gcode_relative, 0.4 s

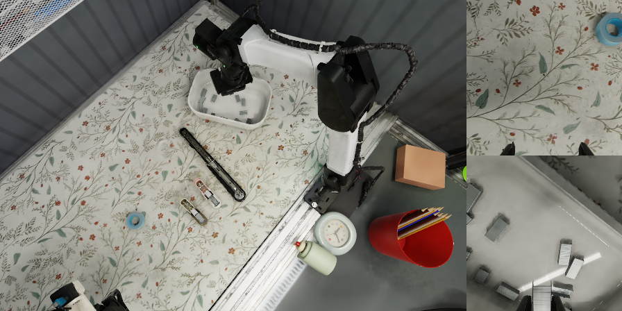R 403 -305 86, 11 -8 -99, -47 -88 2, 11. L 245 295 129, 48 -10 -87, -21 -98 0, 47. Camera 139 -8 760, 18 -21 -96, -76 -65 0

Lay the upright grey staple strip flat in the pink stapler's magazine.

T1 G91 G1 X1.7 Y0.2 Z0.2 A0.0 B-0.1 C0.0 S8.8
T2 G91 G1 X0.0 Y0.0 Z0.0 A0.0 B0.0 C0.0 S47.5
